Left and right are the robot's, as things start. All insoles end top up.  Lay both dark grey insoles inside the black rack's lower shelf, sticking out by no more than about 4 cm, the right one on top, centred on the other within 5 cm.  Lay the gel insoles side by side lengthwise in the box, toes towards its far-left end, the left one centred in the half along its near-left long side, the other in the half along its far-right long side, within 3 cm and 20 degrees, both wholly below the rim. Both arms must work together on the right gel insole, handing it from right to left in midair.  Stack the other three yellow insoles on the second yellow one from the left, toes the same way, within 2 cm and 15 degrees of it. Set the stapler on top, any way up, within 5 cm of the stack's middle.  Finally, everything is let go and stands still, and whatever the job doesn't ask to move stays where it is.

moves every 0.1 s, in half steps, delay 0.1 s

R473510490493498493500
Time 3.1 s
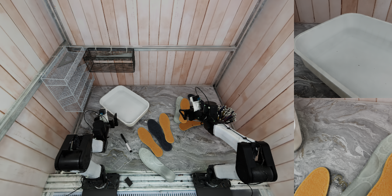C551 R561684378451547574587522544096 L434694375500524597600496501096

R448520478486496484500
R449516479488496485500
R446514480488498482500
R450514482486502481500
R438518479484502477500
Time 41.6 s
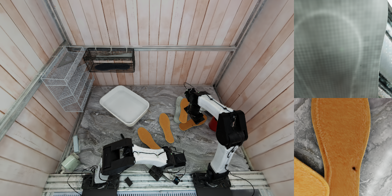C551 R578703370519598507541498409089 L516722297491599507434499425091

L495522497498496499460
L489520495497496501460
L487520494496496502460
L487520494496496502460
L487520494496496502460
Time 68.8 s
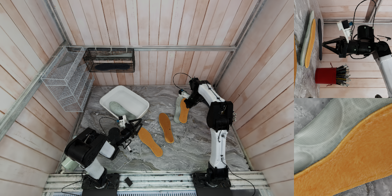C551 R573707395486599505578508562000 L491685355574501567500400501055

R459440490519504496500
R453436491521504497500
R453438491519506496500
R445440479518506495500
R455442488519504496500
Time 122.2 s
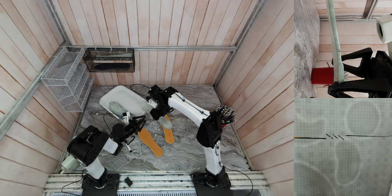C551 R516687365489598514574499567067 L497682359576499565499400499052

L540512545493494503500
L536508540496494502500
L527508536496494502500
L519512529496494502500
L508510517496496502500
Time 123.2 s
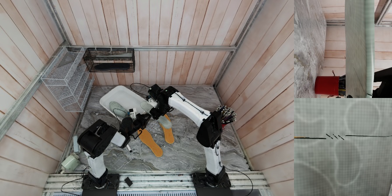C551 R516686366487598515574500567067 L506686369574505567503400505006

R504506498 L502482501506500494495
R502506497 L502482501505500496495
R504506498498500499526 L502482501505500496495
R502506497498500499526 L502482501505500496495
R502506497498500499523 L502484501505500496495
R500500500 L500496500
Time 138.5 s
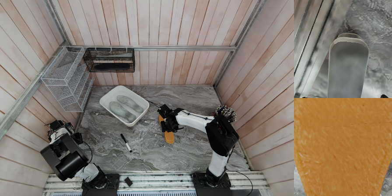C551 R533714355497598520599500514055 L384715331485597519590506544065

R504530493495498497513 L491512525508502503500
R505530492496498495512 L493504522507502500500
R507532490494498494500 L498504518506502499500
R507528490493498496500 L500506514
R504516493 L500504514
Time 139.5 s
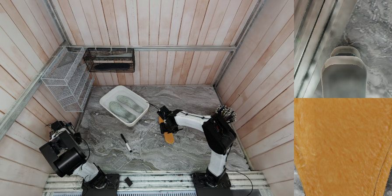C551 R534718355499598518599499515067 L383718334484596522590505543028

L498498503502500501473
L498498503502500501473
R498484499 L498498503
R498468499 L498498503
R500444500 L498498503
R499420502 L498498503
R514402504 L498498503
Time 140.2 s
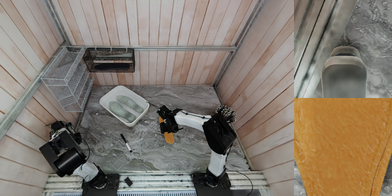C551 R534715354500599517599498515067 L383718334484596522590505543028

R532394502
R536416500 L498498503
R554428497 L502476508
R570436495 L504454512
R578434498 L518430524
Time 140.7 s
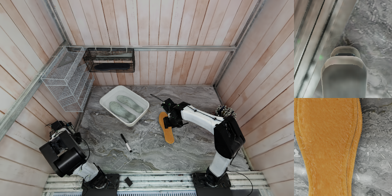C551 R541702356499599517599499514067 L383717335484596523590505542028

R579432499 L531416525
R561442494502494501500 L540422516498498499490
R554448494502494501500 L558444502494504498490
R553450496502494501500 L573462490489510498490
R556448498502494501500 L589470488489514498490
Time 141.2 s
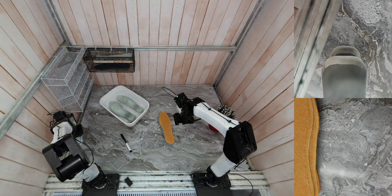C551 R555694357499599517599498513067 L389705343485595528593504538028

R539454499503494502500 L563478484491508499490
R534452498503494502500 L560484481490508501490
R534452498503494502500 L565490480490512501490
R543448499505496503500 L580490483490516501490
R536452500505498503500 L564494479492512502490
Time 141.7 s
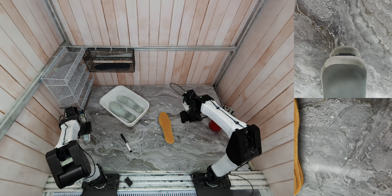C551 R564690358499599516599498514067 L404700346489595529597503525028

R530454498505496503500 L558496476492510502490
R527458499503494502500 L565498477491512503490
R532458499503496502500 L577494481491516503490
R525462497 L558496480491512503490
R519462496505496503500 L552496479491510503490
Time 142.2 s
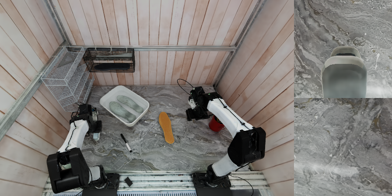C551 R572685359500599516599498513067 L423698348496595530600502507028

R515462495505496503500 L555492481492510505490
R518462498505496503500 L571488486494516506490
R513464499505498503500 L551486488496510507490
R509466497505498503500 L546482492498508506490
R508468495505498503500 L547478497500510507490
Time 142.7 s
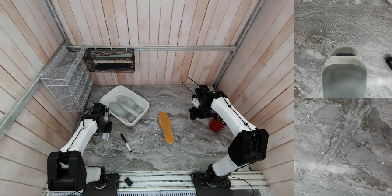C551 R576683359500599516599498514067 L436699348500596528600502494028

R511468498505498503500 L563476502500516507490
R509468497506498502500 L545480500498512506490
R502470497508498503500 L543484499497510508490
R498474496506498502500 L546488499496510509490
R498474496505500503500 L564486501496516509490
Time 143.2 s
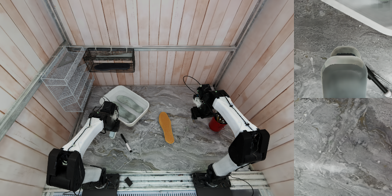C551 R577682359499599516599498515067 L450695350504596529598502480028

R498476496505500503500 L545486500497512508490
R497476498505500503500 L539486502497510508490
R498478499506500502500 L544486502499512509490
R498486499 L561484506499516509490
R498494499 L545488500499512509490
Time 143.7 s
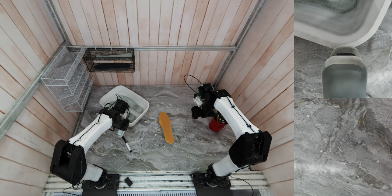C551 R577679359499598518599499515067 L464694351508596528595502467028

L543488504499510509490
L546490506499512509490
L560490510499518509490
L544492505500514507490
L542496506500514507490
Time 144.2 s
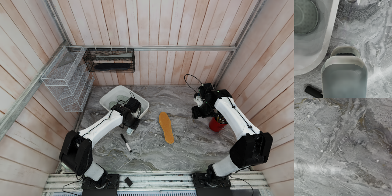C551 R577679358498598518599499515067 L479692353511596527589502454028

L547502509500516507490
L564504515500520507490
L548504510500518507490
L549502513503518507490
L554500516503520507490
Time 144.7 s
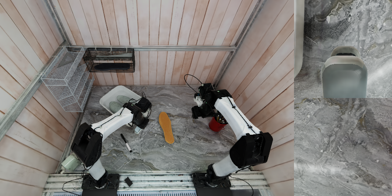C551 R577679358498598518599499515067 L492694355513596524583503444028

L570502521503524507490
L552504512501520506490
L549506508501522506490
L553506510501522506490
L569504518501526506490
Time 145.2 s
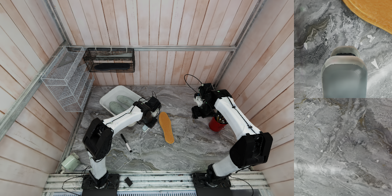C551 R577679358498598518599499515067 L505696358516596523575503434028

L551504509501520506490
L550506504498522506490
L552508505497522508490
L565508514500524507490
L548510507500522507490
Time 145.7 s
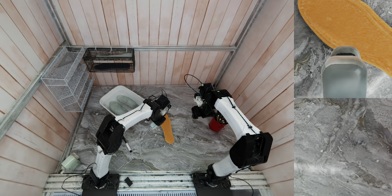C551 R577679358498598518599499515067 L520697363521595522565504424028

L534510498496520509490
L523506498496516509490
L525504502497514508490
L519506500497512508490
L513506494496512509490
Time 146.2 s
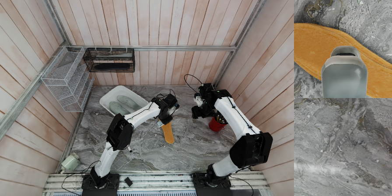C551 R577679358498598518599499515067 L531699365523595521556504417028

L509506494497510508490
L504506493497510508490
L503504495497508508490
L504504498497508508490
L507504497499508509490
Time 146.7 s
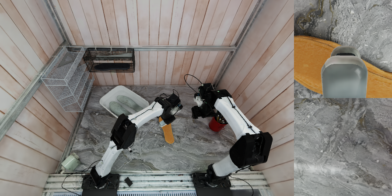C551 R577679359498598518599499515067 L535699366524595519551504414028

L499506494497506508490
L493506493497504508490
L487504491497502508490
L487504494497502508490
L487504494497502508490
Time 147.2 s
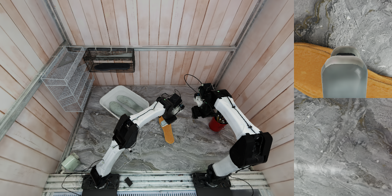C551 R577679359498598518599499515067 L537700366524595518550504413028

L487502494497502508490
L489502495498500506490
L491502499
L494502501
L496500502
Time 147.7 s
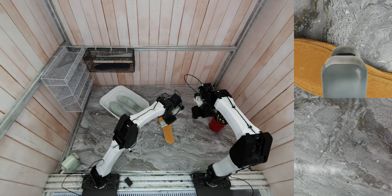C551 R577679359498598518599499515067 L536700365522596517549504413028

hold
hold
hold
L501524503
L501548503
L499564502
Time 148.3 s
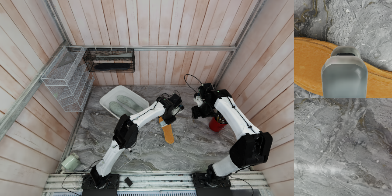C551 R577679359498598518599499515067 L536701365522596517549504413028

L499568502
L503550507504500498490
L506540509505500496490
L505528508
L504520505
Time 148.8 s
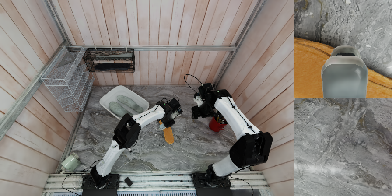C551 R577679359498598518599499515067 L535711364521596516549504413028

L501514503503500499526
L499512502502500501526
L497514498499500502523
L495514497
L496514495
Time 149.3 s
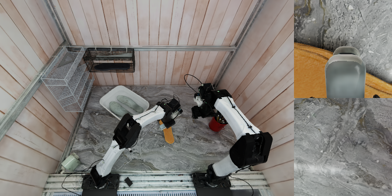C551 R577679359498598518599499515067 L536711366522596518549506413052

L496514495
L496512495
L494490494
L493468493
L489434488
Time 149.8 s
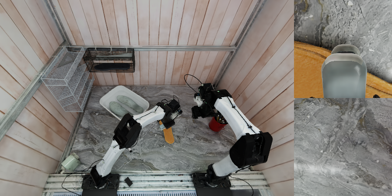C551 R577679359498598518599499515067 L535712365521596517549505413052

L487404487
L489366488
L487338487506500494500
L471330474506500494500
L453332458
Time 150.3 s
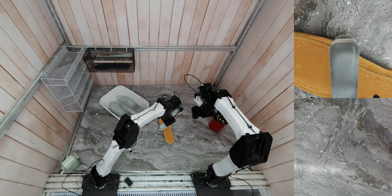C551 R577679359498598518599499515067 L534701364520597517549505413052

L434352440
L421368430
L438406445
L461440465
L482470484
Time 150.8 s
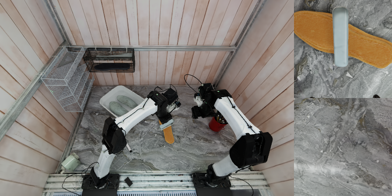C551 R577679359498598518599499515067 L524677355522596518549506413052

L488486490
L489484491
L491484492
L493484493
L494484494
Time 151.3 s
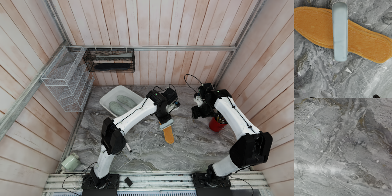C551 R577679359498598518599499515067 L523678355520596517549505413052

L498482496
L498484499
L500488500
L502494501
hold
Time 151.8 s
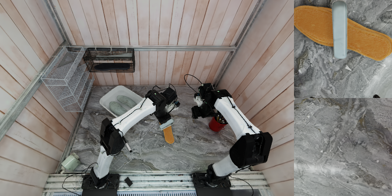C551 R577679359498598518599499515067 L523676354521596518549506413052

hold
hold
hold
hold
hold
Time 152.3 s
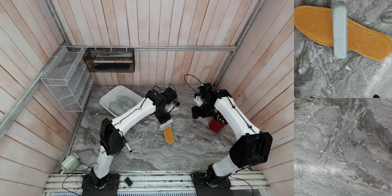C551 R577679359498598518599499515067 L523676354521596518549506413052

hold
hold
hold
hold
hold
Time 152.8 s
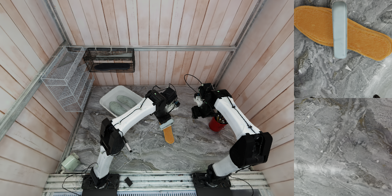C551 R577679359498598518599499515067 L523676354521596518549506413052

hold
hold
hold
hold
hold
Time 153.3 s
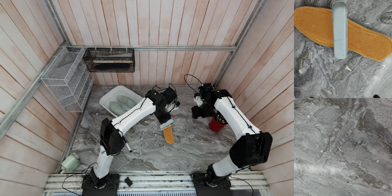C551 R577679359498598518599499515067 L523675354521596518549506413052

done
